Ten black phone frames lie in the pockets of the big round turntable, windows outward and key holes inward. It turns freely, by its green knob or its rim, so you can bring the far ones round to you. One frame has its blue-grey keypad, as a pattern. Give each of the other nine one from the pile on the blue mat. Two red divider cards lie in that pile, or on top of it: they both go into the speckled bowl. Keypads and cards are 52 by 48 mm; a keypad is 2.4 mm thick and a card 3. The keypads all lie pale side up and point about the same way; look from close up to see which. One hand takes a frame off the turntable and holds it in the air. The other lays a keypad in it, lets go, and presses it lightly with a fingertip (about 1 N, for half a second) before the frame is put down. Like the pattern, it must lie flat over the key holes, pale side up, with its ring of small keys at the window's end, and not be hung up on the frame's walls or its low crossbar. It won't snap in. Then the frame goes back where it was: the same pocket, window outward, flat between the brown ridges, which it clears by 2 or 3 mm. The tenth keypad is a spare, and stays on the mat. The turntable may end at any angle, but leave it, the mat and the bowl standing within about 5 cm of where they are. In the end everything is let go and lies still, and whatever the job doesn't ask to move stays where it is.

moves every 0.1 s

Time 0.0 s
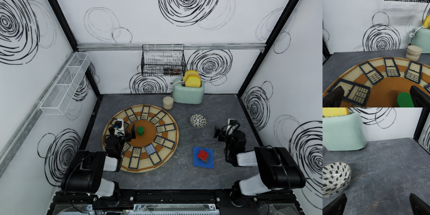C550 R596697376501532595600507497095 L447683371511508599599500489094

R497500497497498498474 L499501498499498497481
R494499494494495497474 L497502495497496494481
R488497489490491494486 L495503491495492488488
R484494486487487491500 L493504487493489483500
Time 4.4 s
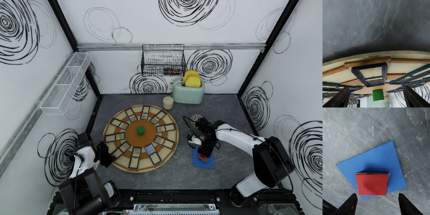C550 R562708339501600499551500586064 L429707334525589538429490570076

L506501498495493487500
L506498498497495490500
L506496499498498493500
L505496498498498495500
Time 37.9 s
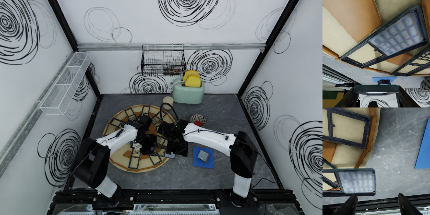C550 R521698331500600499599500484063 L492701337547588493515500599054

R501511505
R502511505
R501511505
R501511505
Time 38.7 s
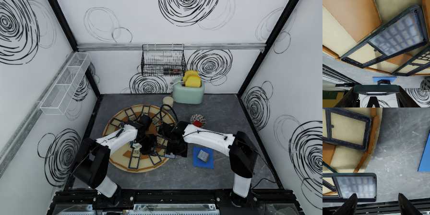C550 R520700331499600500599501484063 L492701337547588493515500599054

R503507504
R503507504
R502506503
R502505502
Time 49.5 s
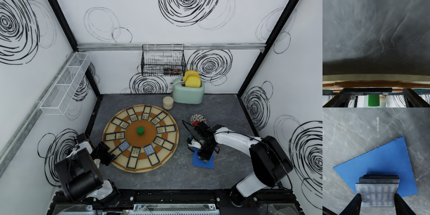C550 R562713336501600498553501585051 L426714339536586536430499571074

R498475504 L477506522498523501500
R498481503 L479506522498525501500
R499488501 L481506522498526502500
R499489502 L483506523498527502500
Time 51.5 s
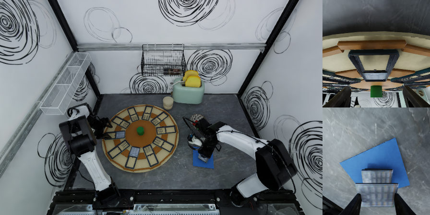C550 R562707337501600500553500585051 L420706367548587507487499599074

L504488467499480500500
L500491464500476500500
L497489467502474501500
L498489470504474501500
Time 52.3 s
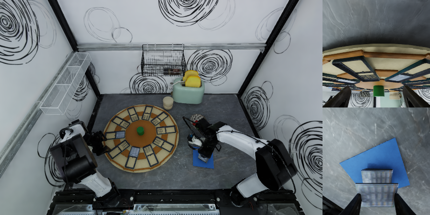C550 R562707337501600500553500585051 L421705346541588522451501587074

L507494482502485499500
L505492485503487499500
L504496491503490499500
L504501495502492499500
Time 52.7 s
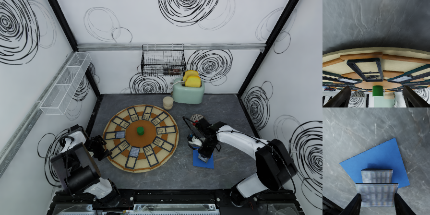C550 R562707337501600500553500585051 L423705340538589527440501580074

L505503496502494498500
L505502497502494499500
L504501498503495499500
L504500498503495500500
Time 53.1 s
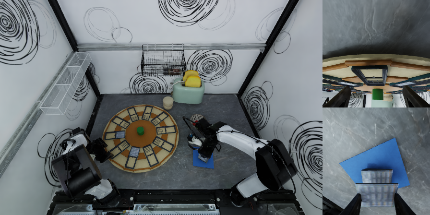C550 R562707337501600500553500585051 L424707338537588528437502577074

L504500499503496499500
L503498500503496499500
L502496501503497499500
L502495501503498499500
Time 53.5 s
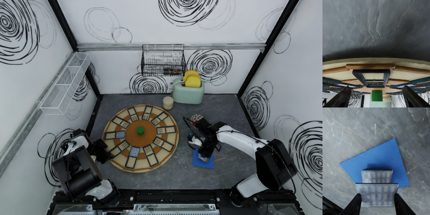C550 R562707337501600500553500585051 L425709338536588530435501576074

L502495501503499499500
L503495500
L503495500
L502495500
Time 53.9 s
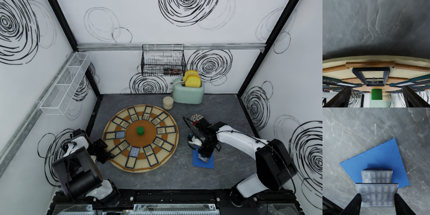C550 R562707337501600500553500585051 L425708338536588532434500575074

L501497500
hold
hold
hold
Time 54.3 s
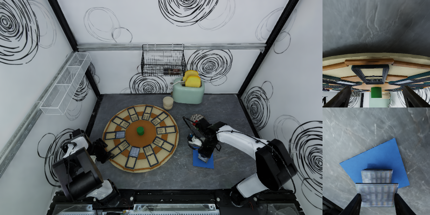C550 R562707337501600500553500585051 L425707338536587533434499575074

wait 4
L502505498499499500500
L503510497499498500500
L502509498
L500508501
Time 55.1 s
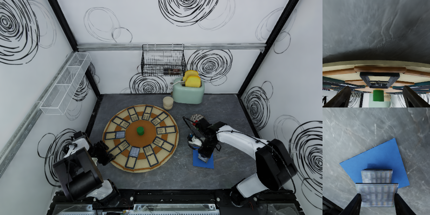C550 R562707337501600500553500585051 L427710336538587531433503574074

L498506504502498503500
L499508503502498503500
L498506503502499503500
L497506505502499503500
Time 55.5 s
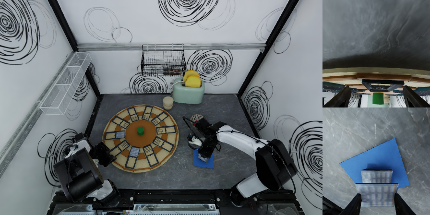C550 R562707337501600500553500585051 L428712335537587531431504572074

L496506506502500503500
L496506505502500503500
L497505504
L497504504
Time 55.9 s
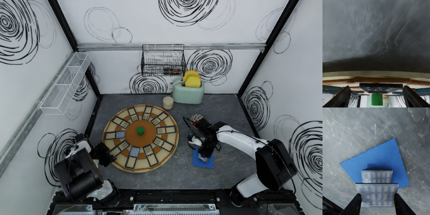C550 R562707337501600500553500585051 L427713336536587533430502572074

L497503504
L497503504
L497503503
L498503502
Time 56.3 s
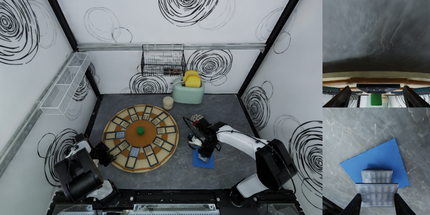C550 R562707337501600500553500585051 L427713336535587534430500572074

L499503501
L500502500
hold
hold
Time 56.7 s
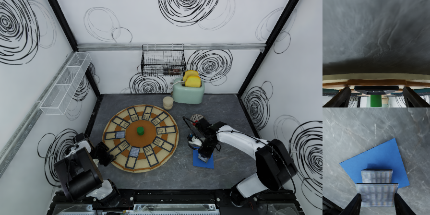C550 R562707337501600500553500585051 L426714337535588534431500572074

hold
R490495500 L500500500500500499470
R480490499 L500500500500500499470
R469485498499504500500 L500500500500500499483
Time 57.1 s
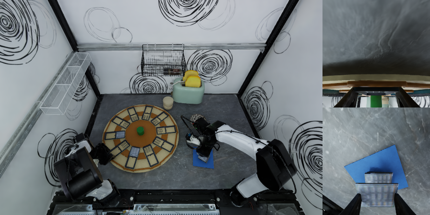C550 R557704338499600503552498585051 L426714336535588533431500572054

R467487495498510499500 L500499500500500500492
R474493492496518498500 L500493500500500500492
R482498490495525497500 L500487500500500500491
R487500490495529497500 L501476500
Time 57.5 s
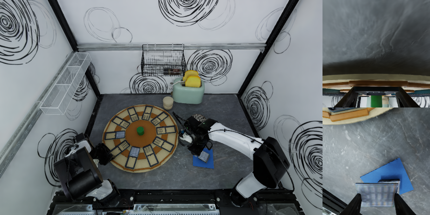C550 R547700337498600503563499578051 L427713336535588533431501572054

R487501491495531497500 L502465501
R486500492496531498500 L516464502501507501490
R485500494496531498500 L531470500500513500490
R487501494497530498500 L543482497499517499490
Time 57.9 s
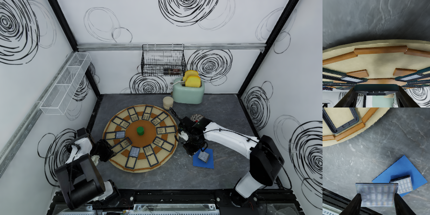C550 R541698336498600502581500558051 L432705337537588531438499578054

R488501494497528498500 L545489495498517499490
R491502494497524497500 L538491498500514500490
R491502495497523497500 L538493498500514500490
R490502495497523497500 L538494499500514500490
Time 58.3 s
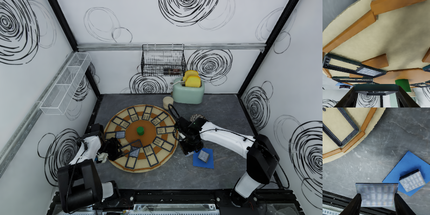C550 R537697335498600502592501539051 L447703337543588521455500589054

R491503495497520497500 L535495499500513500490
R491503495497521498500 L536495500501513501490
R491503495497522498500 L537495502502513501490
R492503495497520498500 L535494504502512501490
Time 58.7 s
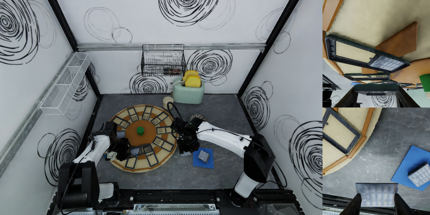C550 R533696335498600502598502521051 L460703335546588511472502596054

R490503495497521497500 L535494507503512500490
R490503495497521497500 L537493510503513500490
R491504495497520497500 L536493511504513500490
R490504496497520497500 L538492511504513500490
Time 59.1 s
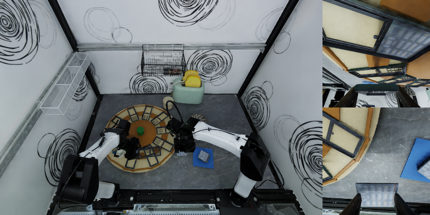C550 R528695334497600502600503503051 L472703334547588503489503599053

R489504496497520497500 L538492510504513500490
R488505497497519497500 L537492510503513500490
R485506498497514497500 L531493510503511499490
R484508499497509496500 L524494509503508499490
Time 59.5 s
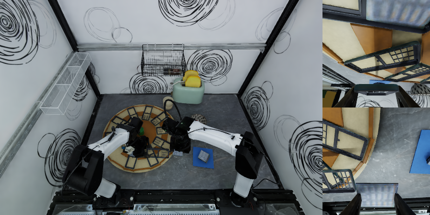C550 R522695334497600501599503488051 L483703335547588496504503600053

R484509499497505496500 L520494507503507499490
R487509498497503496500 L518493507503506499490
R491509498498502496500 L516493508503505499490
R494508498498502496500 L513494507503504499490
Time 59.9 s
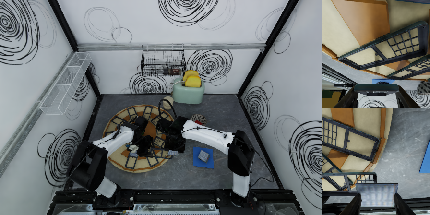C550 R516695335497600501599503485051 L488703335547588493510502599054

R495508498498501496500 L511494506503503499490
R496508498498501496500 L511494506503503499490
R496509499498501496500 L511494507503503499490
R496509499498501496500 L511494507503503499490
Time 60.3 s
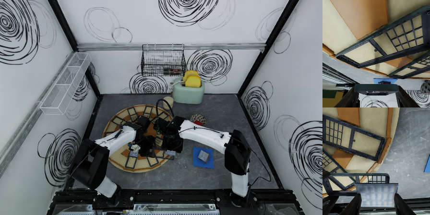C550 R514695335497600501599503485051 L490703335547588492514502599053

R499509498498501496500 L508494507503502499490
R501509498498501496500 L506494507503502499490
R504508497498501496500 L505494507503501499490
R504508498498501496500 L504495507503501499490
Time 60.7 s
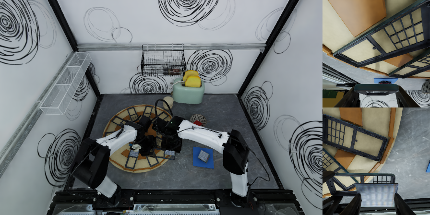C550 R513696335497600501599503485051 L491702335546588491515502599053

R504508498498500496500 L504495506503501499490
R504508498498500496500 L504495506503501499490
R503507498498500497500 L503495505
R502504498 L502497504
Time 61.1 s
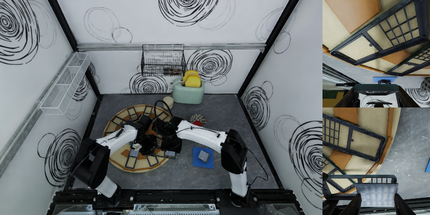C550 R513697335499600499599501484051 L492701336547588493515500599053

R501501499 L501499502
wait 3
R500502500
R500504499
R500506498
R500508498
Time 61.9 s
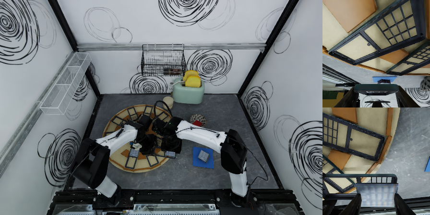C550 R513698334500600499599500484051 L492701337547588493515500599053

R501510497
R502511497
R501509498
R500506499
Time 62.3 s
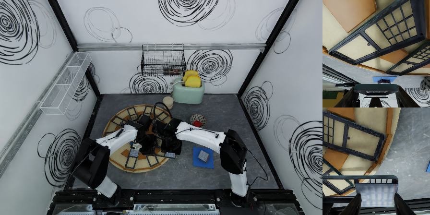C550 R513699333500600499599500485051 L492701337547588493515500599053

R500504500
R501504500
R502504500
R501503500
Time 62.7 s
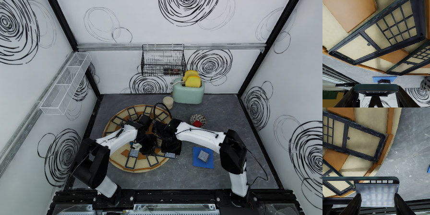C550 R513700333500600499599500484051 L492701337547588493515500599053

R501501500
hold
hold
hold
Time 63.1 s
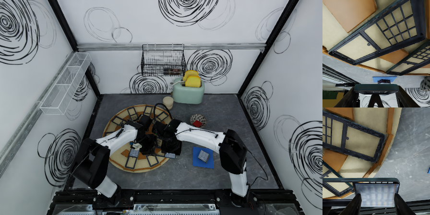C550 R513701333500600499599500484051 L492701337547588493515500599053

hold
hold
R500499500500499500514
R500499500500499500512
R501499500500499499508
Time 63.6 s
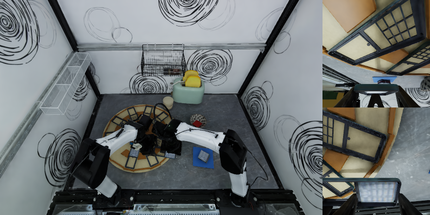C550 R513701333499600499599500484062 L492701337547588493516499599053

R502499499
R502499500
hold
R501491500
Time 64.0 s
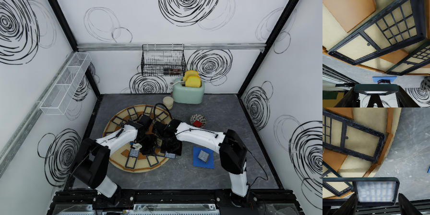C550 R514701333501600498599499485062 L492701337547588493516499599053

R500483501
R499482502
R498485502
R508492500
